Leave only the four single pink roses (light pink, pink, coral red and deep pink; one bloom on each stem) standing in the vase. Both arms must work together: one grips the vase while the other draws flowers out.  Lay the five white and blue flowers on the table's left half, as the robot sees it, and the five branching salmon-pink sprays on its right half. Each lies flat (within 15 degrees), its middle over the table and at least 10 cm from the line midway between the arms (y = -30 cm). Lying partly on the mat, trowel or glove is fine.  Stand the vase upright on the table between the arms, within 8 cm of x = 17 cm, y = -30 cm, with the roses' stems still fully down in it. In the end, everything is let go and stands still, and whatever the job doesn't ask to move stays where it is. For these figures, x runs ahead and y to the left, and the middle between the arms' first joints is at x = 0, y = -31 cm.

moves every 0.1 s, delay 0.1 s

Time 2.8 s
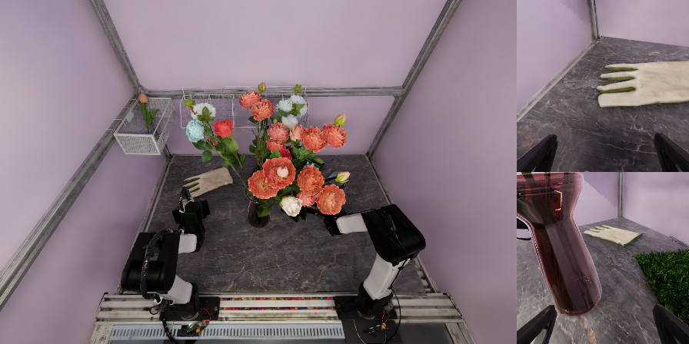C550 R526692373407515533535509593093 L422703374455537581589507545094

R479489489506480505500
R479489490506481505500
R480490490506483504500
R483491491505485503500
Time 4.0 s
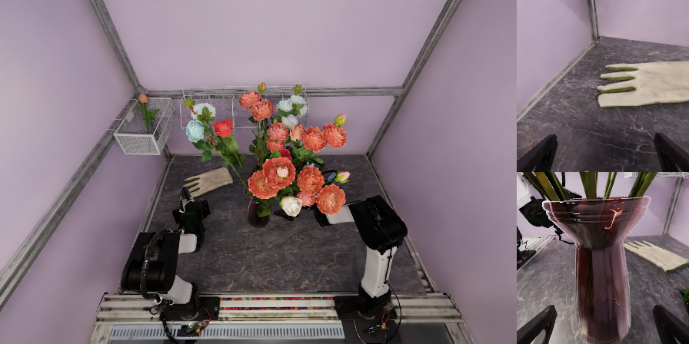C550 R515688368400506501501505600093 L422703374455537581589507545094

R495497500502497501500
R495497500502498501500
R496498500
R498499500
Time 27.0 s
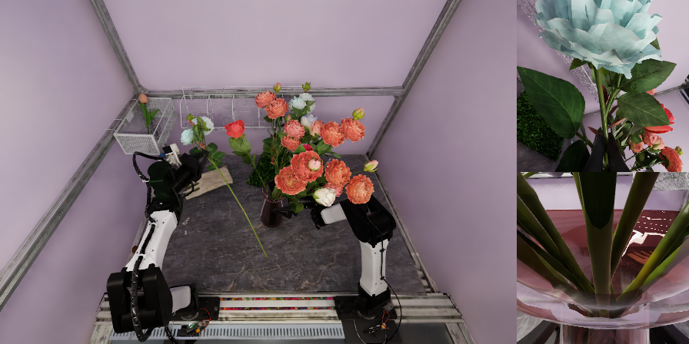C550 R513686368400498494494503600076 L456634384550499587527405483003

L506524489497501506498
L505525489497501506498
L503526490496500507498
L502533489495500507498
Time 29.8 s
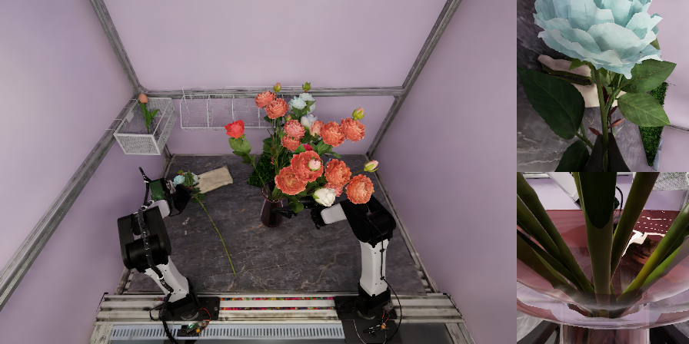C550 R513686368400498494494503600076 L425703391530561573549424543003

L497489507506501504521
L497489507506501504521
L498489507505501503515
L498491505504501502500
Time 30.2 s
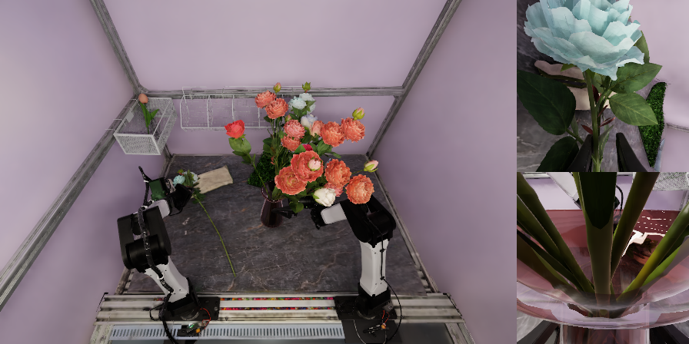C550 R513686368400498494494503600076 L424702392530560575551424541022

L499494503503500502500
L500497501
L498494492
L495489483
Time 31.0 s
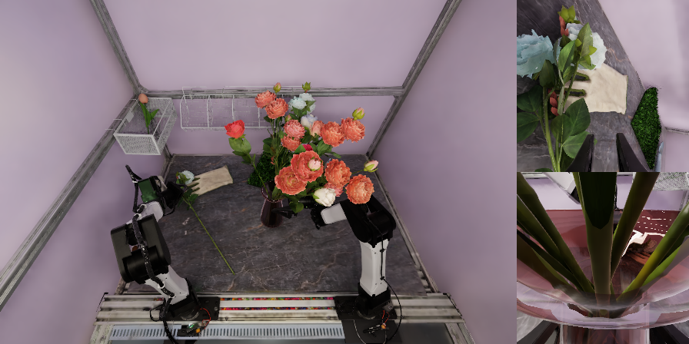C550 R513686368400498494494503600076 L417690387524555580554424536022

L513513485493504495500
L512516488493503494500
L511513489494503495500
L510512490495502495500
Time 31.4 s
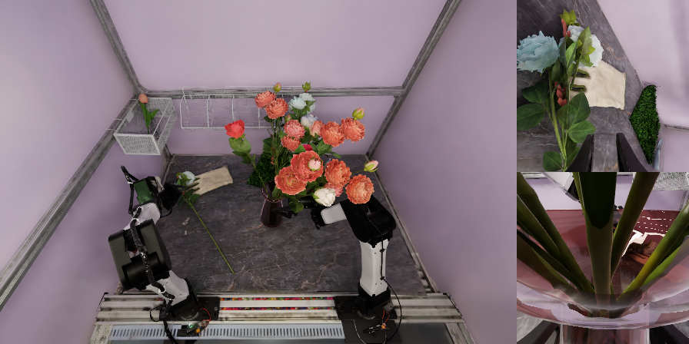C550 R513686368400498494494503600076 L418691385526556579554424537022

L508511492496502496500
L505507495497501497500
L503502498
hold
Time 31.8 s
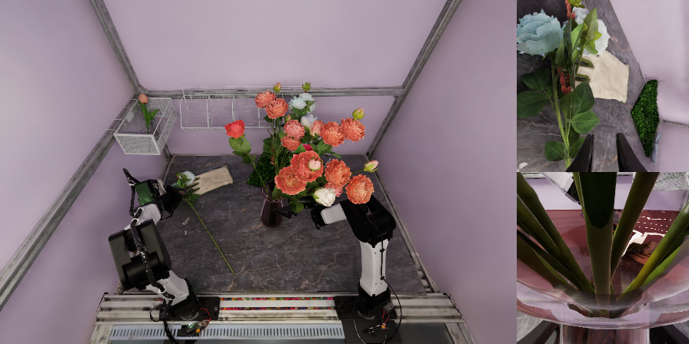C550 R513686368400498494494503600076 L420693383529558576552424539022

hold
hold
R500493501500503500490 L507491496506505503500
R500487502500505500490 L514482491511509506500
R500487504501510500490 L522476490517513509500
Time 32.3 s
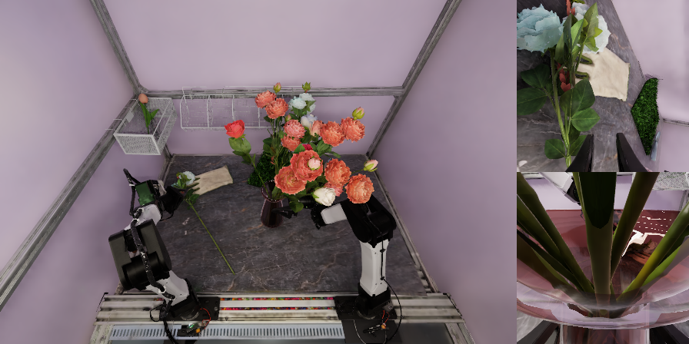C550 R513686368400499496496506600076 L422694380532558575553423537022

R500488507503515500490 L525468495522515512500
R499488508505520501490 L527468499524516514500
R499489510507523501490 L529470500525517514500
R499489511508524501490 L530471498525517514500
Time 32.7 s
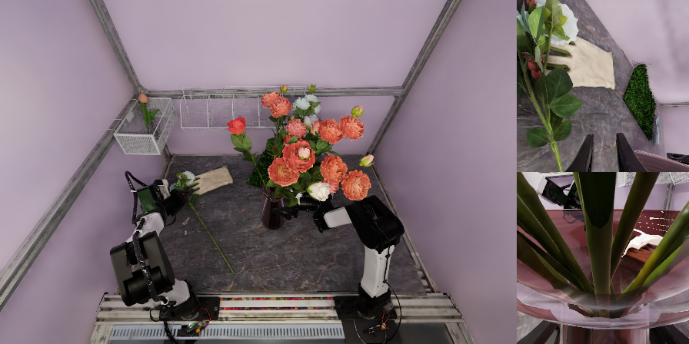C550 R513686367400501510510511599076 L430688377538547580563424515022

R500488512509525501490 L529470497526516514500
R501488513509526501490 L530468495526516514500
R503488513509527501490 L531467494527516514500
R504488514509527501490 L532467492527516514500
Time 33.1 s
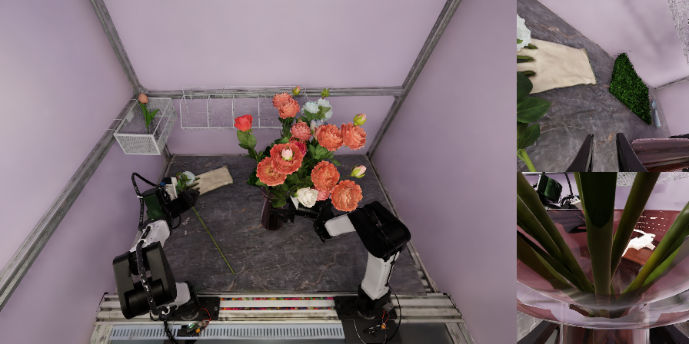C550 R513686367404502529529510595076 L439683375547535581571431489022

R505488515509528501490 L533468491527515514500
R506487515509528501490 L533468489527515514500
R507487516509529501490 L533467488527514513500
R508487515509527500490 L532466487528514513500
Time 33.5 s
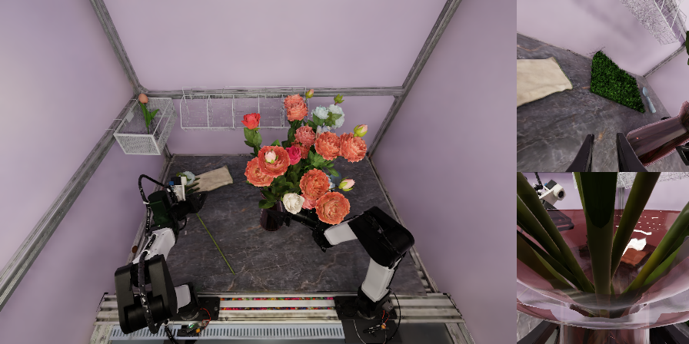C550 R512686366412503547547509588076 L450676371556524579574444464022

R509487515508526500490 L533466487528514512500
R509487514508521500490 L532465487527514512500
R509487513508518500490 L532465487527514512500
R509489513508514500490 L531466486527514512500
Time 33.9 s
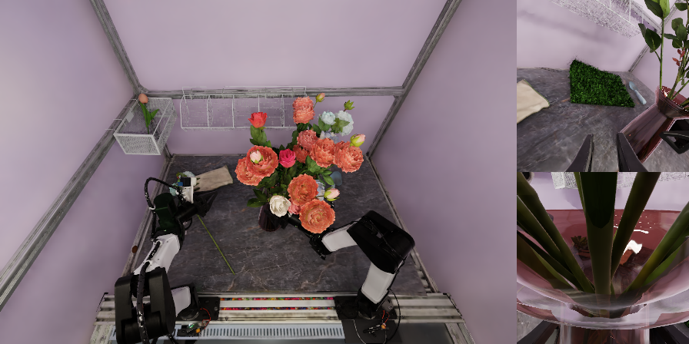C550 R511686366419503558558508581076 L461668367567513574572462442022

R509491512508512500490 L531468485527514511500
R508496511508510500490 L530471485526514511500
R507500510508508500490 L530472484526513510500
R507500511508508500490 L529473483526513510500
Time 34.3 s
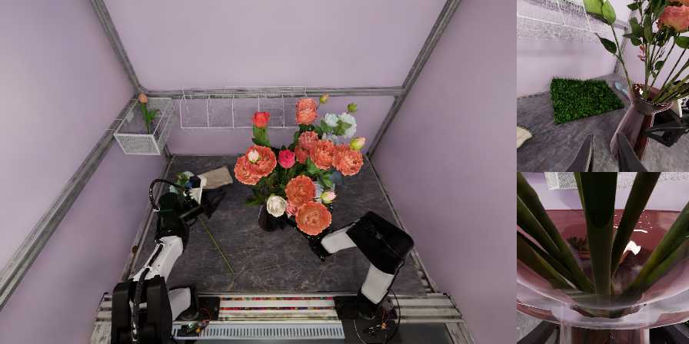C550 R512686366421502561561509579076 L471661362577504564563483425022

R507499511507508499490 L527473483527513509500
R506499510506507498490 L526474482527513509500
R506500510506507498490 L526474481528513508500
R506500510506507498490 L525475480528513508500
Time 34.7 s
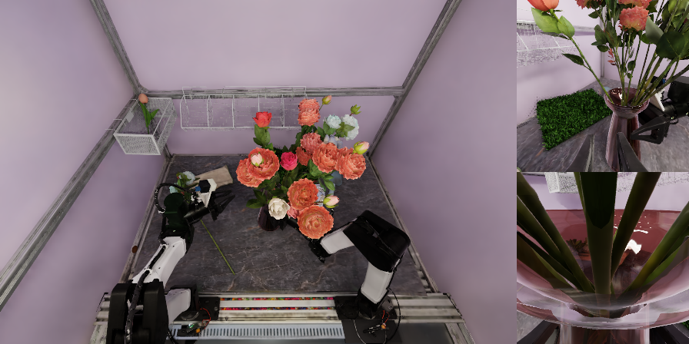C550 R512686366421500561561508579076 L480657357586499551551504414022

R506499510506507498490 L524474479529513507500
R506499509505507498490 L524475479530512506500
R506499509504506498490 L524474478530512506500
R506499508503505498490 L523476478530512505500
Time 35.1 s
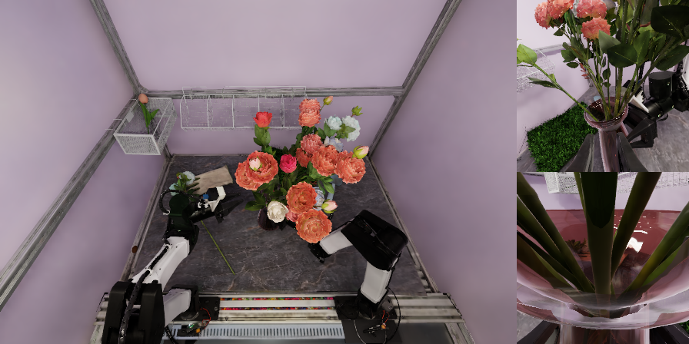C550 R512686366422499562562506578076 L488653351592495538538525411022

R506499508502504499490 L520477481528510504500
R505498507501504499490 L515479485524508502500
R505498507501504500490 L513481489520505501500
R504498506501503500490 L511483493516504500500
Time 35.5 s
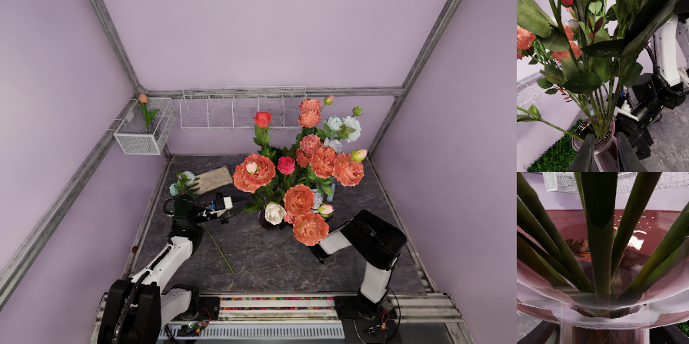C550 R512686367423499564564503577076 L495650344597492524524547415022

R503498505 L511485495514502500500
R503498504 L509485498512501499500
R502498504 L509487499510501499500
R502498503 L508487500509500499500
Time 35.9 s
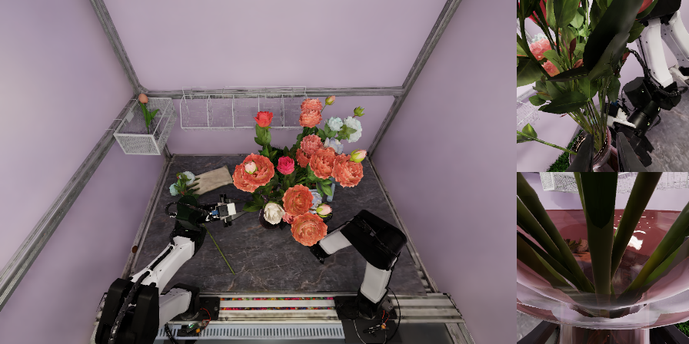C550 R513687367424499565565503576076 L498648341598491518520554418022

R501498502 L508488501509500499500
R500498501 L507489502508500499500
R499498500 L504490505506499499500
R499498500 L502490506504498499500
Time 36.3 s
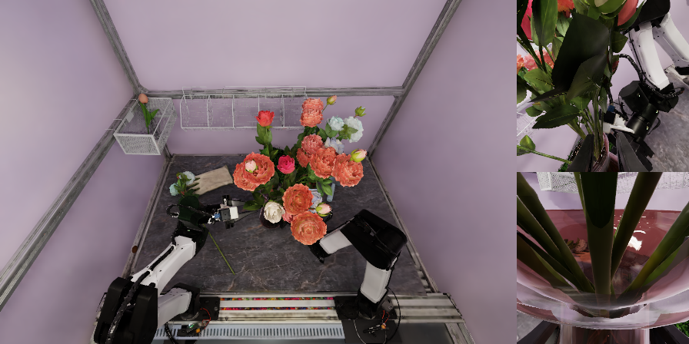C550 R513687368425499566566503575076 L500647339599491514517559421022

R499498500 L501490506503498499500
R499498500 L501491506503498499500
R499498499 L501491506502498499500
R499498499 L501492506501498499500
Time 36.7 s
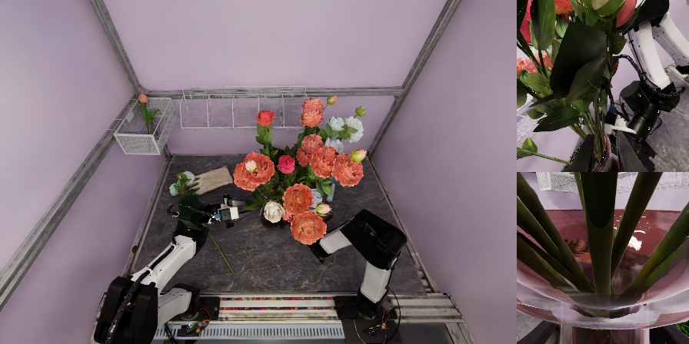C550 R513687368425499566566503575076 L500646340599490514517561423022

R499498499 L501494505
R499498499 L501498505
R499498499 L500500504
L500500503
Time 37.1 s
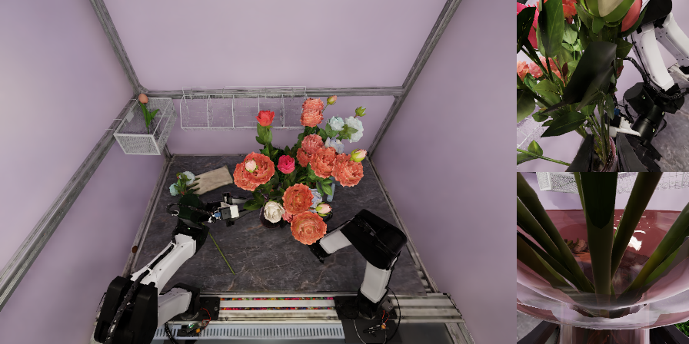C550 R513687368425499566566503575076 L501645341598490515518562424022

hold
hold
hold
hold
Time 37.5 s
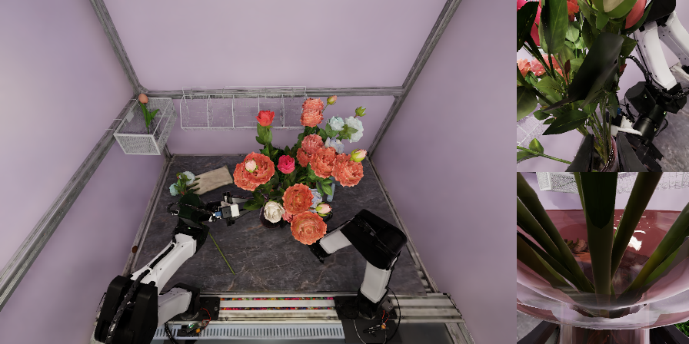C550 R513687368425499566566503575076 L501645341598490516519561423022

hold
L512499504501500499506
L524497509501500499506
L529497510
L527497511
L521498509501496500500
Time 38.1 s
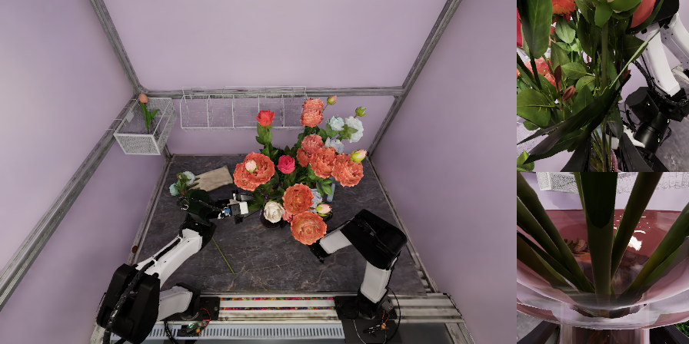C550 R513687368425499566566503575076 L509644343598489513517561423027

L519498508501497500500
L511500507501497500500
L505501505
L500502503501498500485
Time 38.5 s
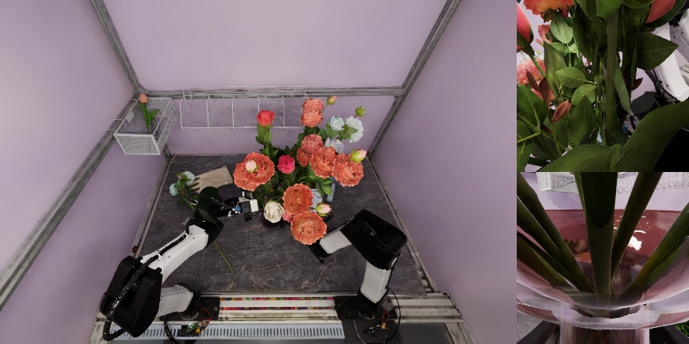C550 R513687368425499566566503575076 L514644344598489515519561423027

L500501501501499500485
L500501500501500500479
L500501500501500501486
hold
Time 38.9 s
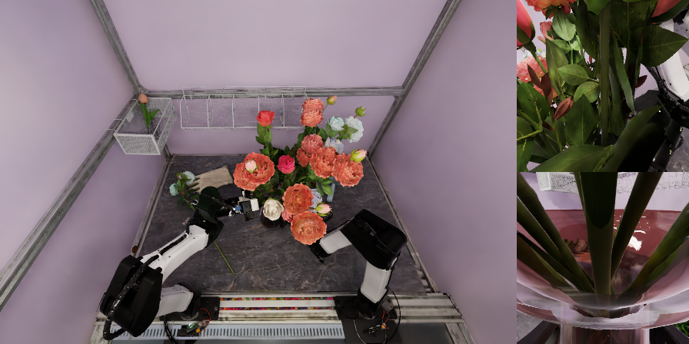C550 R513687369425499566566503575076 L514644345598489516519560423001

hold
hold
hold
L498490496
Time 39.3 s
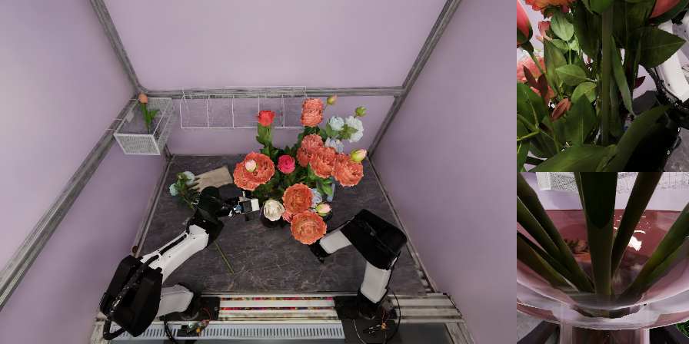C550 R513687369425499566566503575076 L514644344598490515519560422000

L496479492502500499500
L491463485503499498500
L487449480503499497500
L481438473503500496500
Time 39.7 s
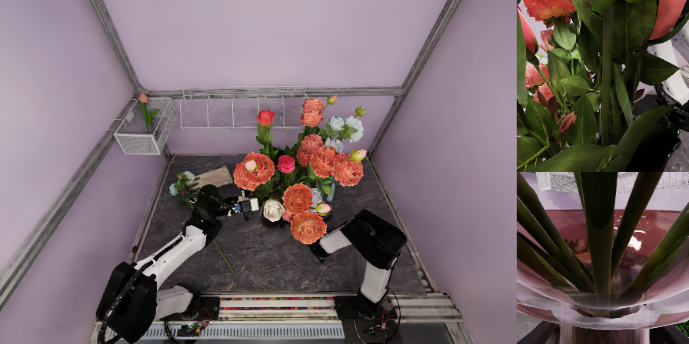C550 R513687369425499566566503575076 L513636341598489515519563424000

L478435470502500495500
L474439468501500495500
L472443467500500495500
L470449464498501495500
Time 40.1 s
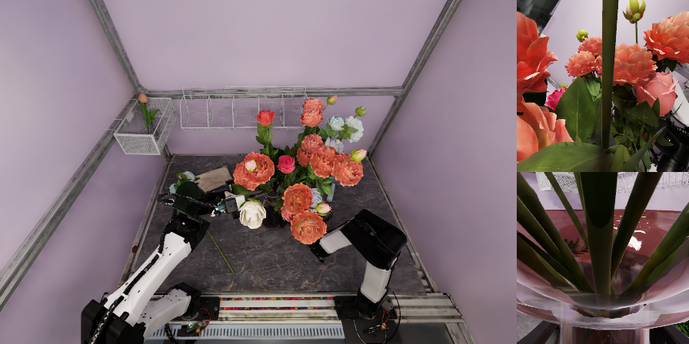C550 R513687369425499566566503575076 L505613332597481516525569432001

L469453461497503495500
L466457458496503494500
L465458455497504494500
L477472466496505496500
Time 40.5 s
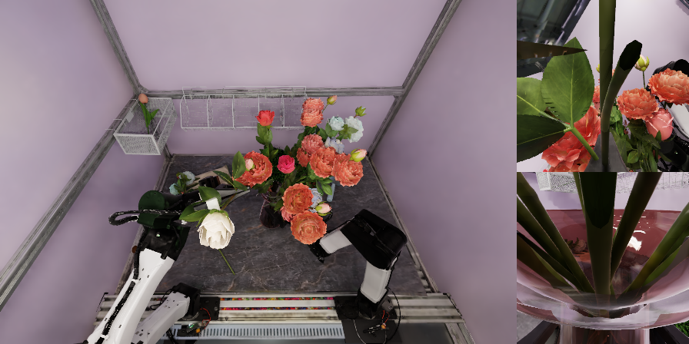C550 R513687369425499566566503575076 L494598321595474517531571436001

L489484477496506498500
L498495488494507499500
L500502496492505500500
L500503499493503500500
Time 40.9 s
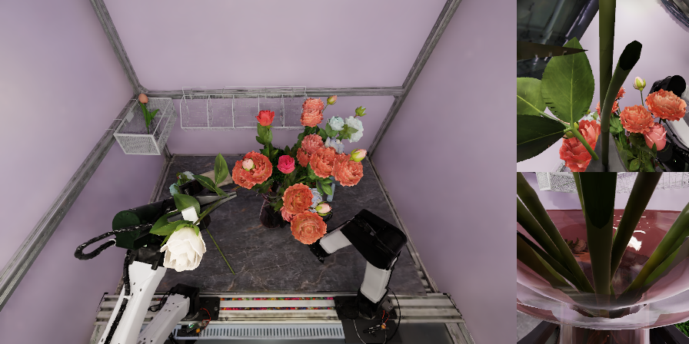C550 R513687369425499566566503575076 L491592314595471513530572437000

L500503501494502500500
L500503502495502500500
L500503502496501500500
L500503502
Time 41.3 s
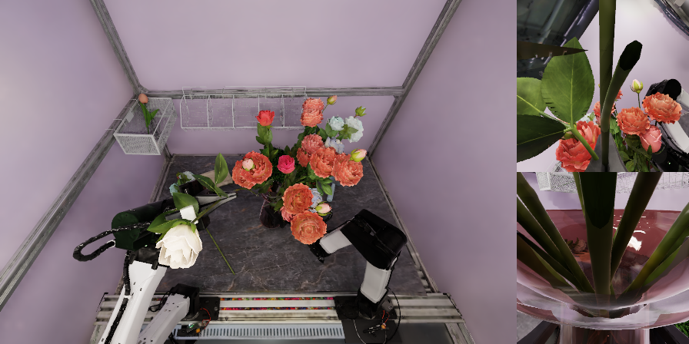C550 R513687369425499566566503575076 L491592313595472513529569434000

L500503502
L500502502
hold
hold
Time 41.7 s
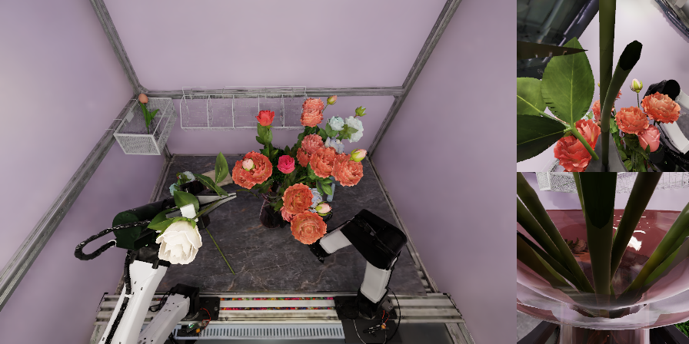C550 R513687369425499566566503575076 L491593314595472513529568432000

hold
L495497501494498501500
L490494501488496502500
L485494504483492503500
L483492502481490503500
L484499508479488502500
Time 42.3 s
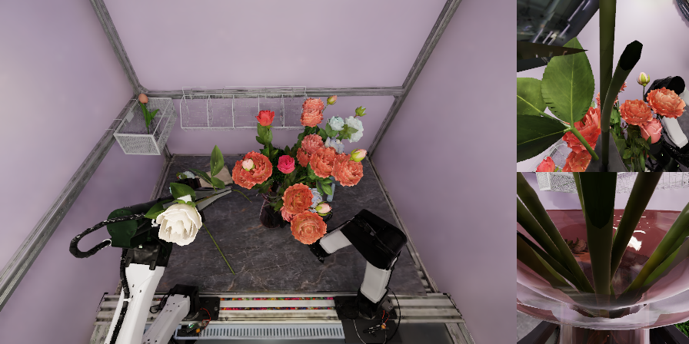C550 R513687369425499566566503575076 L486592317594477525534560427000

L485508518477487501500
L486518528476486500500
L485522535477484499500
L489516527484488499500
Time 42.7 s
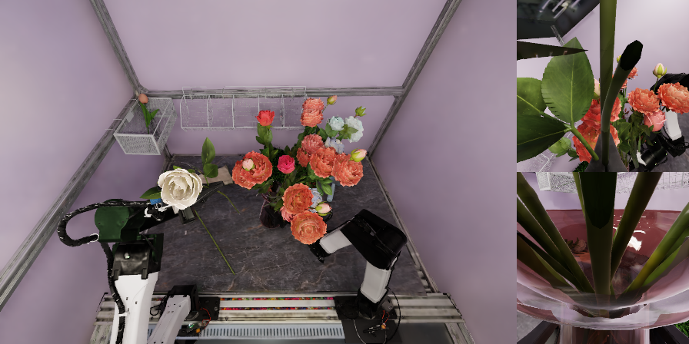C550 R513687369425499566566503575076 L482596323589485542544542421000

L488517530485488499500
L487518531486487500500
L489513525490489500500
L488515526489488501500
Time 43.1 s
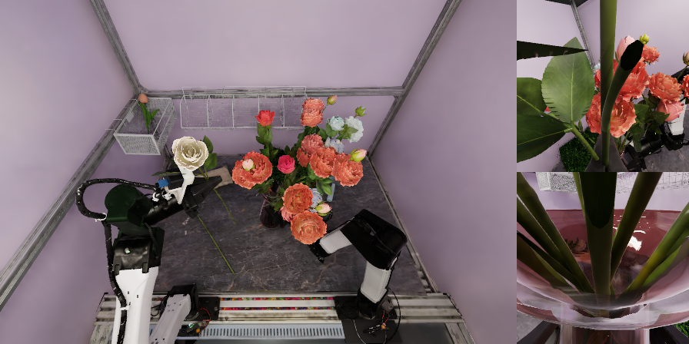C550 R513687369425499566566503575076 L478604333584493554554525419000

L487517527488488501500
L488513522491489502500
R500500500500500500519 L487517524489489502500
R500500500500500500519 L487519524488489502500
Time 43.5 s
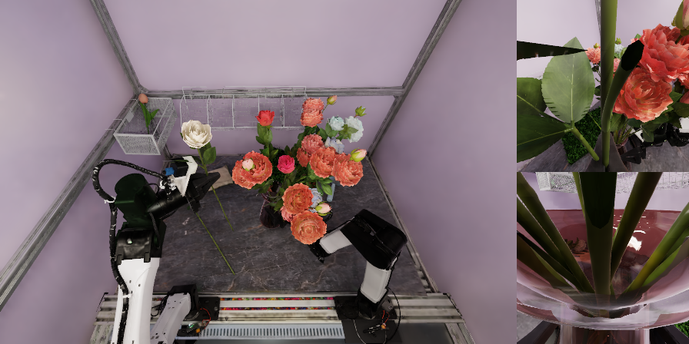C550 R513687369425499566566503575076 L474612342578503563562511422000

R500500500500500500517 L489514519491491502500
R499493501503500500500 L488518520490491502500
R499487502506500501500 L486520520489490503500
R498487502506500502500 L488516517492492503500
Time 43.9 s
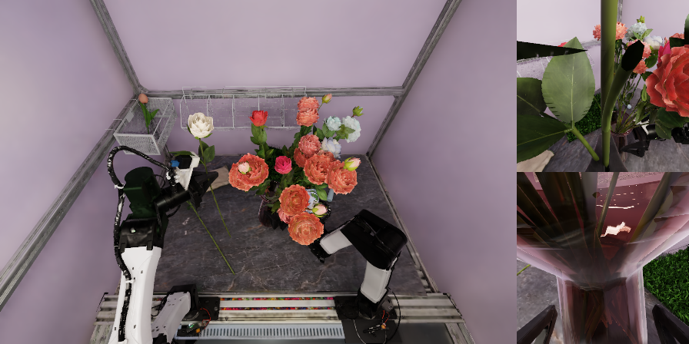C550 R514690368425504566566507575093 L470621350571515569570497428000

R508485493505500501500 L488518517490492503500
R517482485504500500500 L487519517490491503500
R519482483504500500500 L489515514492493503500
R519479487506496500500 L487519515490492503500
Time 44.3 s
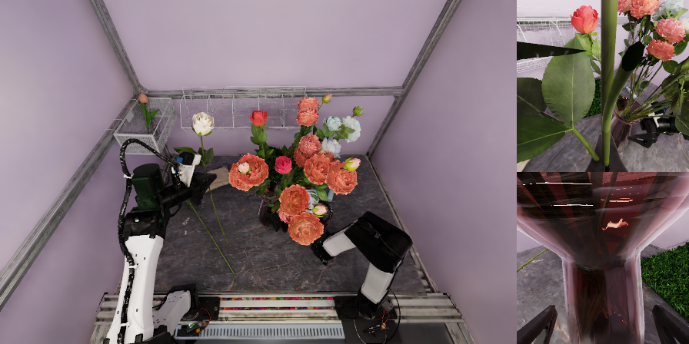C550 R518690364425507566566506574093 L466632355565527571576486436000

R518483490506491499500 L486522515489492504500
R515488491504490499500 L488517513491493503500
R508489492504485499500 L487520513490493503500
R501489494505480499500 L486521512489492504500
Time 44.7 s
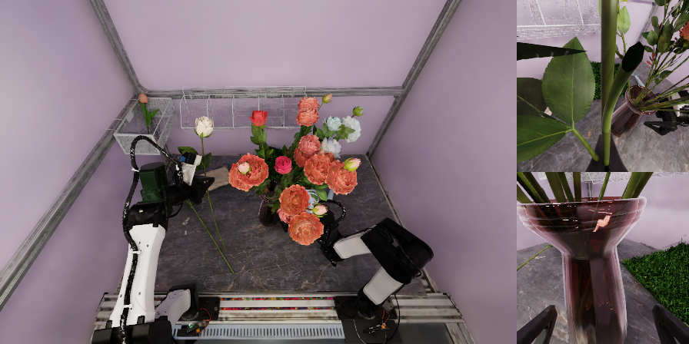C550 R524688364422508562563504578093 L462642359558540571581478446000

R498490495505480499500 L488516510491494503500
R497487498506479500500 L487520510489493503500
R496487497506476500500 L486522510488492503500
R496489497506479500500 L488516509491494503500
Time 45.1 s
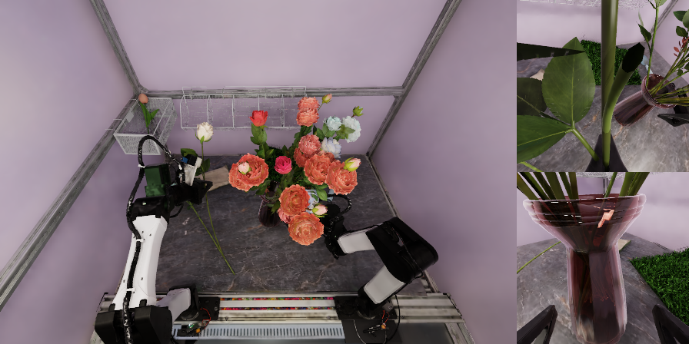C550 R526687364413509548548504587093 L458652362552553567585471456000

R499494498504478500500 L487520508489493503500
R499496497503476500500 L485523508487492503500
R498496497503479501500 L488517507490494502500
R502496499504478502500 L486521506488493502500
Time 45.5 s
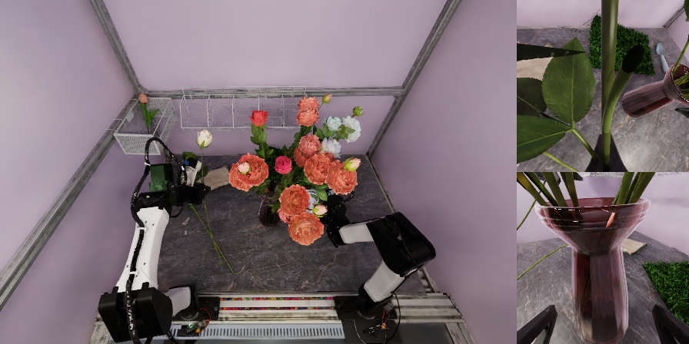C550 R527687366406510532533504594093 L454663363546565560589467469000

R503497498503476502500 L485524504487492503500
R502497499503479502500 L488517504490494502500
R505496501503479503500 L487521503488493503500
R506499501503476503500 L485525502486493503500
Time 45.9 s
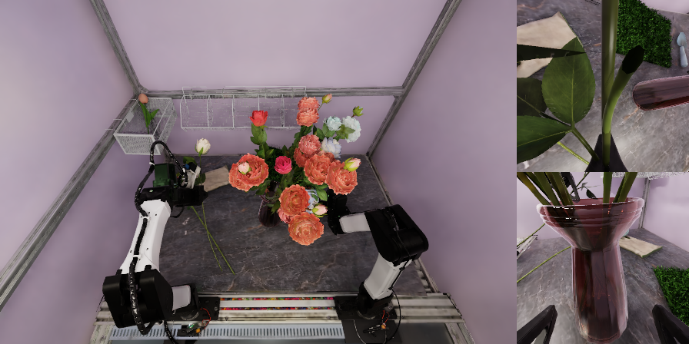C550 R529687367402508515516505599093 L450672363540575553591464481000

R505499502503480503500 L488519502489494502500
R504499499503486502500 L486523500487493503500
R501499492502491502500 L485525499486493503500
R499499494503494502500 L488520499488494503500
